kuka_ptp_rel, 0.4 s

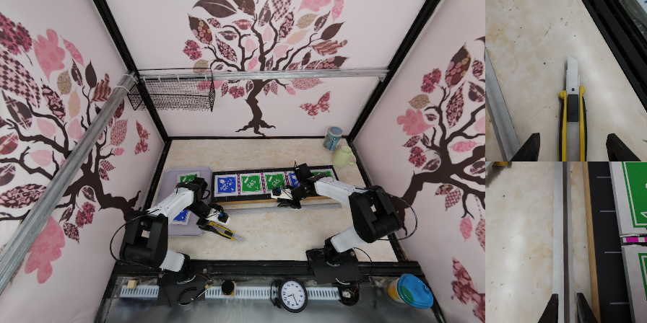R joints 15 86 43 -32 -37 -67, 238 -134 55, 4 64 -77, 100 -5 1, 19. L joints -18 86 49 -62 39 106, 156 142 77, -31 -55 -77, -86 50 -1, 62. Camera -148 54 902, 61 -4 -79, -10 -99 -3

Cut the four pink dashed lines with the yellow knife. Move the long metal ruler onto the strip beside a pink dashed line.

R: PTP_REL {A1 0.23, A2 0.88, A3 -3.32, A4 4.55, A5 0.06, A6 0.31}
R: GRIP(18.4)
L: PTP_REL {A1 0.21, A2 1.41, A3 -2.35, A4 3.71, A5 -0.02, A6 0.25}
L: GRIP(61.8)
